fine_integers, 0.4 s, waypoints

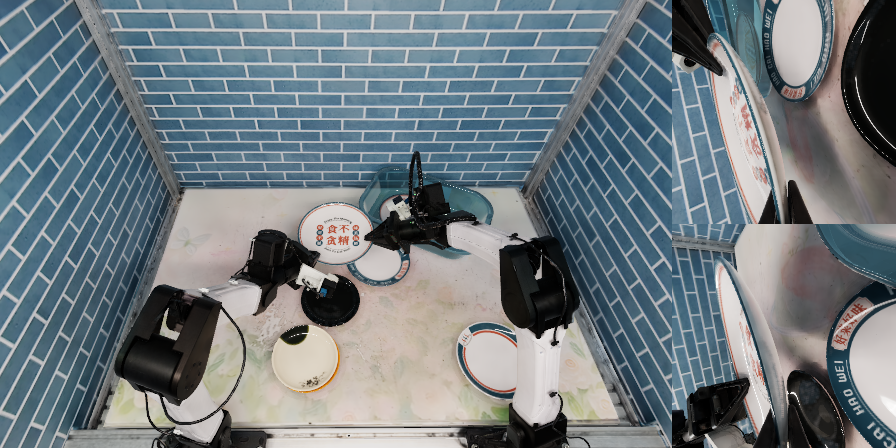R 455 -31 123, 19 84 -51, -5 -51 -86, 6. L 405 112 115, 66 -56 -50, -37 33 -87, 5. Camera -127 67 878, 64 -1 -77, -1 -100 0
45457,-3053,12305,-21045,1693,-1704,573,40549,11199,11500,-10007,21846,-12590,525

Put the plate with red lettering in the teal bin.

45550,-2801,13290,-20775,1435,-1789,0,39836,11592,10259,-10402,22227,-12223,4466
